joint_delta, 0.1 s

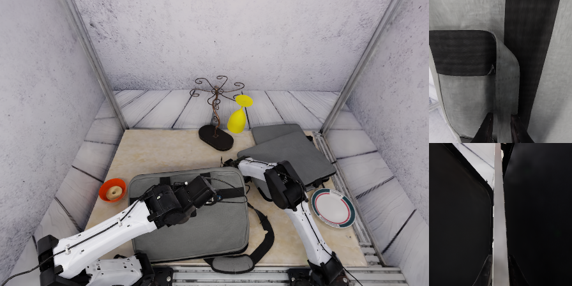R joints 34 144 104 -67 -78 -26, 263 72 66, -60 77 -19, 26 -4 -97, 14. L joints -57 65 65 -65 -35 33, 215 153 230, 67 3 -74, -74 -12 -67, 17. Camera -128 63 876, 66 0 -75, 0 -100 1

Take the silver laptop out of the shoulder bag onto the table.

R442428462564496558486 L498493504466509511486
